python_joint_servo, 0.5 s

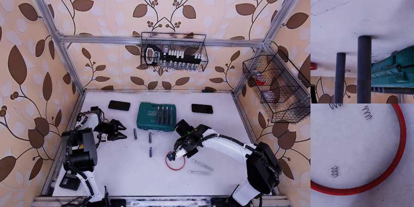R joints 41 97 67 -51 0 -81, 250 -85 69, 12 10 -99, 84 53 15, 19. L joints 10 108 72 -56 50 -90, 347 236 90, 12 -75 -65, 99 17 -2, 47. Camera -107 92 909, 63 -3 -77, -2 -100 3
right.servo_j([0.719, 1.692, 1.165, -0.886, 0.005, -1.417])
right.gripper.move(0.019)
left.servo_j([0.177, 1.881, 1.257, -0.979, 0.868, -1.565])
left.gripper.move(0.047)

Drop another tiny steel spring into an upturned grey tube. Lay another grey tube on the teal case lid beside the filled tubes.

right.servo_j([0.771, 1.765, 1.140, -0.867, 0.018, -1.277])
right.gripper.move(0.018)
left.servo_j([0.074, 1.885, 1.205, -0.795, 0.857, -1.726])
left.gripper.move(0.048)
